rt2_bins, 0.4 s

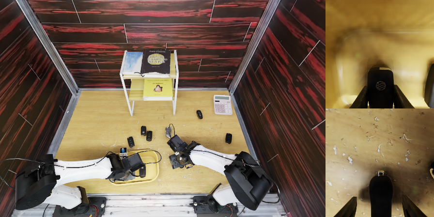R 206 -153 21, 25 6 -97, 31 -95 2, 69. L 141 124 23, 24 4 -97, 10 -99 -2, 33. Camera -121 -53 891, 62 -1 -79, -1 -100 1

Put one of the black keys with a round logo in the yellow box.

0 128 128 128 128 128 128 60 128 128 128 128 129 128 199
